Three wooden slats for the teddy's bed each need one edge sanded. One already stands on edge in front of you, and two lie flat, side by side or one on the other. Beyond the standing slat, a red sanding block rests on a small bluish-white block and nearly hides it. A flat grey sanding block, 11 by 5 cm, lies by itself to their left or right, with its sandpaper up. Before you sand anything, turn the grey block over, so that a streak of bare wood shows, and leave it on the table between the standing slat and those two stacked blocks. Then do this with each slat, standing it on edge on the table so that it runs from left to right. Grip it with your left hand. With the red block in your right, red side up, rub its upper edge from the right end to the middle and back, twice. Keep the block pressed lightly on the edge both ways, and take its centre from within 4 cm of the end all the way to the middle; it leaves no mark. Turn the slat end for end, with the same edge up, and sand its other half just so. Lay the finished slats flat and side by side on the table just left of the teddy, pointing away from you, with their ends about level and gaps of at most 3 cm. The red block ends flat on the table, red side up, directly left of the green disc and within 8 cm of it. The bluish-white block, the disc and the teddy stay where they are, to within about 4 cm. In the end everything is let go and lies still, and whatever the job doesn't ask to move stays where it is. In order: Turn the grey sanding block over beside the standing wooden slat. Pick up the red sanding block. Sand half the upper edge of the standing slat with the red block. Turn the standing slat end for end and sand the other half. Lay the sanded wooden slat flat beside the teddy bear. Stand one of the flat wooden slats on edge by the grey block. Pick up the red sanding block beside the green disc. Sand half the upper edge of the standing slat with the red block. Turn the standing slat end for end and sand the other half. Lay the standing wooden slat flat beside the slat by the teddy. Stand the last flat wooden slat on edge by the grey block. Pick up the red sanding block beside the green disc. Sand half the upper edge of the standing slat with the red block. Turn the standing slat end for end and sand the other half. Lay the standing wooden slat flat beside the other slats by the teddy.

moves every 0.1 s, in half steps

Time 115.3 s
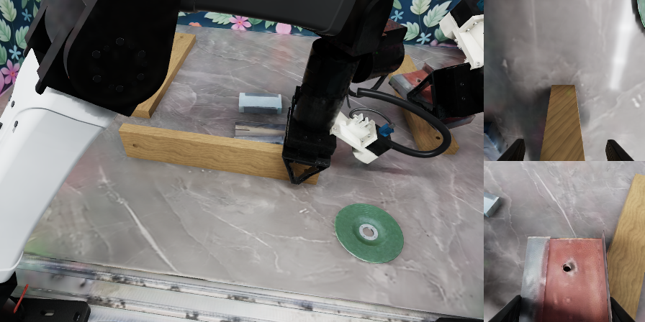C547 R573577359474564572593497535062 L524600341493600502482500402065

L498504502
hold
hold
hold
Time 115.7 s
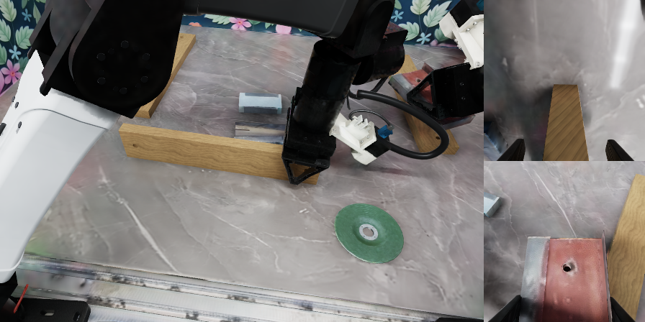C547 R573576359474564572593497536062 L524600342492600502483501402065

hold
hold
L502498500500500498460
L502498500500500498460
L500500500500500498460
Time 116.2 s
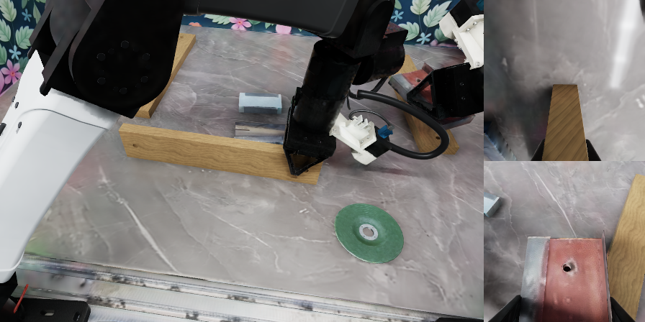C547 R573576359474564572593497536062 L524600342492600502483501402023

L500500500500500500474
L500500500500500500482
L500500500500500498482
L500500500500500498482
L493490495498500502490
L486480490497500505490
L484460498497494505490
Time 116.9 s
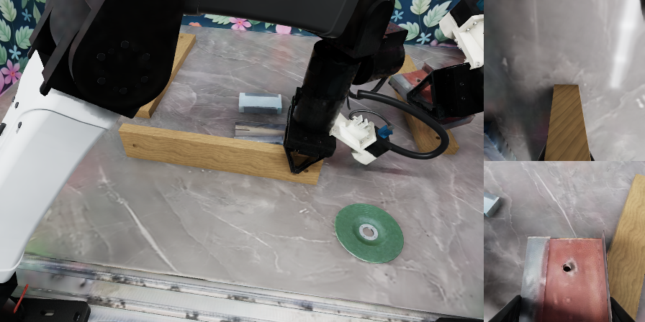C547 R573576359474564572593497536062 L524600341492600502483500401019

L480440505496488503490
L456432531498464502490
L428436551499444504490
L387450575497416508490
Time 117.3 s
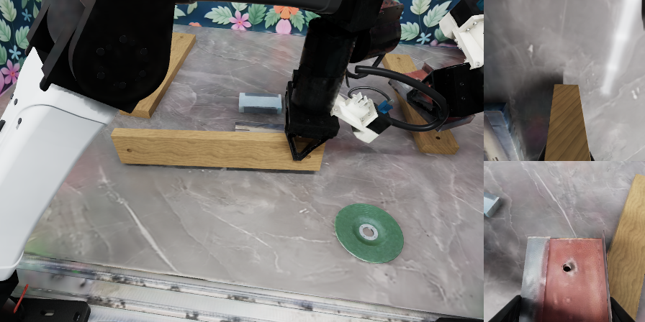C547 R573576359474564572593497536062 L522595346495600498499498400019

L369450589497400508490
L375448589501392506490
L386448581501390504490
L401448571502390502490
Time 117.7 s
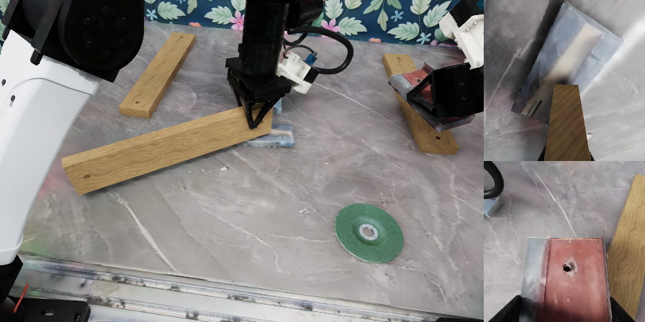C547 R573576359474564572593497536062 L503594363494600495551499414019

L412452565502390502490
L413464555498388500490
L413474545496386501490
L417484530492384501490
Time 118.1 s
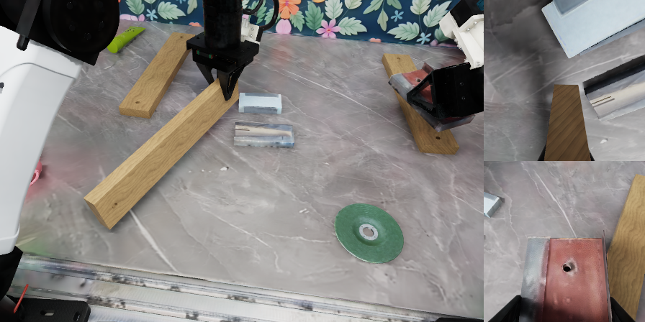C547 R573576359474564572593497536062 L490590376499600497589499454019

L422486521492384499490
L432488504493384497490
L436486493493384495490
L443472480499384492490
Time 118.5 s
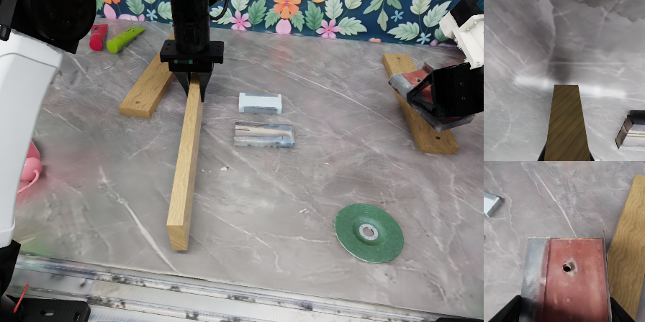C547 R573576359474564572593497536062 L479595377499600492600501502019

L450454477505382489490
L454448462508382489490
L459452453508382489490
L461462439506382487490
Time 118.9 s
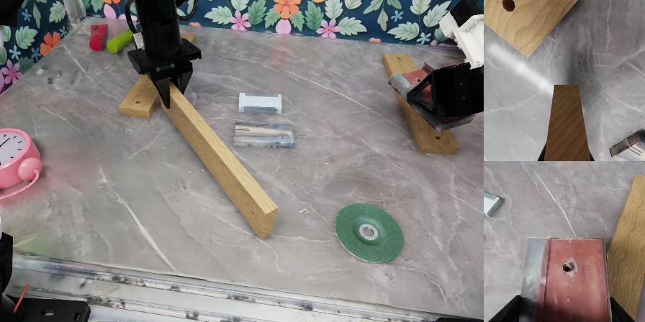C547 R573576359474564572593497536062 L469593371502600494584502555019

L464468430504382487490
R514504500501520490490 L468472430504388487490
R528508500501538482490 L472476431506392487490
R499516480500554484490 L485486450508414485490
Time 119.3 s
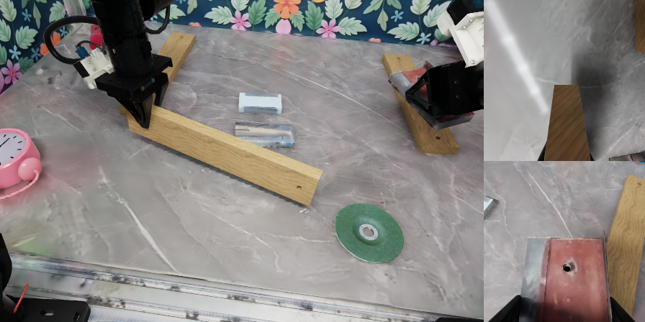C547 R572576359482564575595493529062 L460592354503600496539502592019

R472528458498566488490 L491498467508432485490
R438542432495576491490 L503510493508458485490
R434548421492586489490 L509520507508476487490
R437540426495596491490 L514518512508488487490
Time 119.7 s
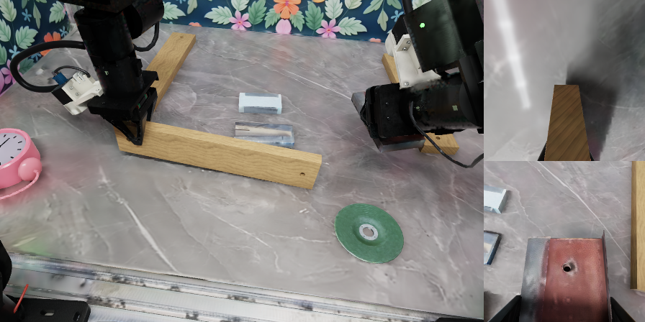C547 R551581349500569573599490510062 L458597350504600498519502598019

R439518438503600492490 L514518512506494487490
R433496457517602504490 L512518510505496489490
R430490465524600511490 L507518509503498492490
R454494476524584511490 L505516505501498494490
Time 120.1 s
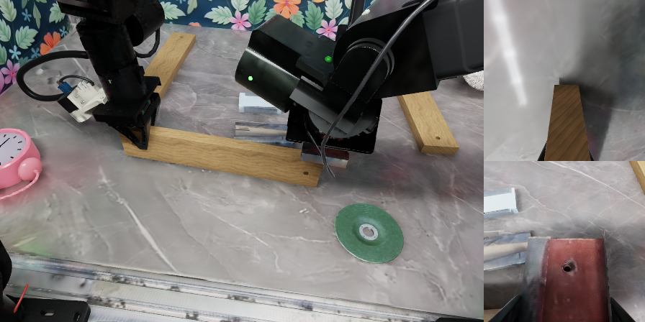C547 R532581343521570568597495476062 L460599350507600499518500598019

R477498481521568509490 L501512504
R520500487516546498490 L499508504
R539500492510530488490 L497506505
R544502496506516483490 L497504505
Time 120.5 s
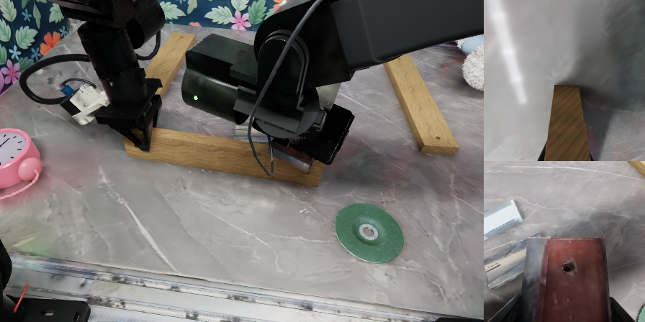C547 R524580342531569566586509450062 L461600351509600499518500598019

R538504499503508479490 L496504503
R533504501503504479490 L497504505
R531504502503502477490 L496504503
R527504502501502480490 L497502505
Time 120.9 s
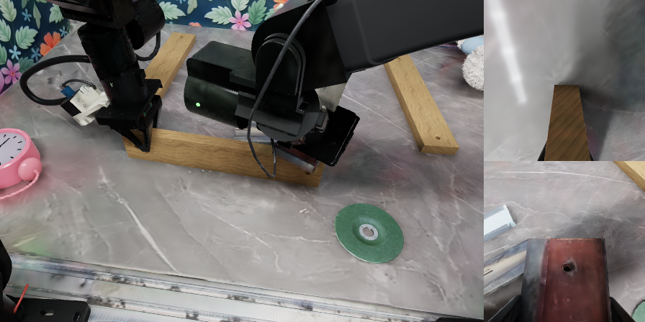C547 R527581342535567566585506448062 L461601351509600499518500598019

R520504501502500486490 L497502505
R512500500501500492490 L496502503
R506500501 L496502503
R506502499 L496502503
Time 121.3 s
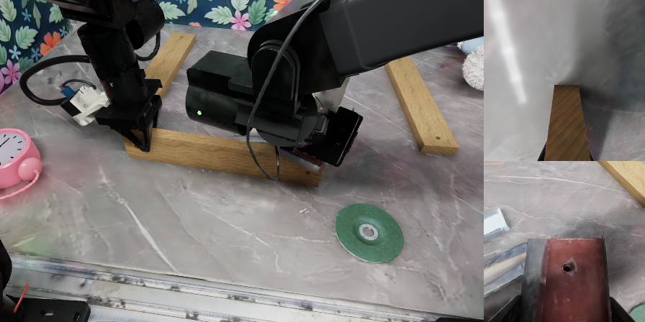C547 R528581342538565566586502448062 L461601351509600499518500598019

R504504497 L496502503
R502504498 L496502501
L496502501
hold
